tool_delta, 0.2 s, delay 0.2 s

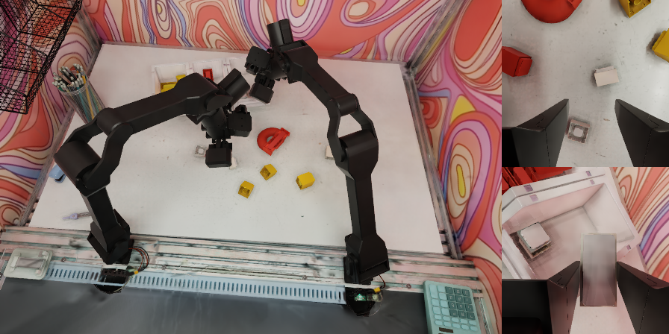R 51 691 696, -32 74 59, 37 -47 80, 27. L -54 710 453, 15 98 14, 2 14 -99, 40. Camera 811, 2 88 47, 100 -2 0

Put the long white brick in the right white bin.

R531500534495504490473 L500500500500500500499
